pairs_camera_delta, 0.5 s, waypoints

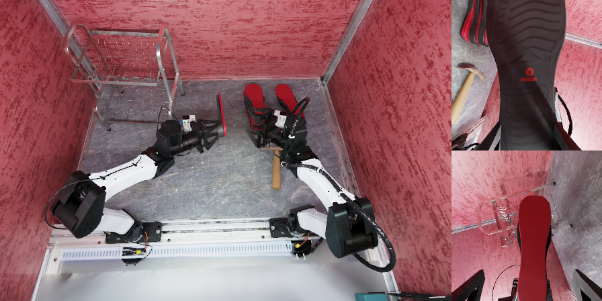R 89 -105 860, -74 -49 46, 1 68 73, 95. L -29 -75 844, 84 -38 38, 1 -69 -72, 49. Camera 955, 1 -46 -89

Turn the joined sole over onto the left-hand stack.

R: position x=-42 y=+0 z=-1 rotation rx=-0.8 ry=+0.2 rz=+0.6 grip=+1 | L: position x=+0 y=-2 z=-5 rotation rx=+0.7 ry=+0.6 rz=-0.3 grip=-15
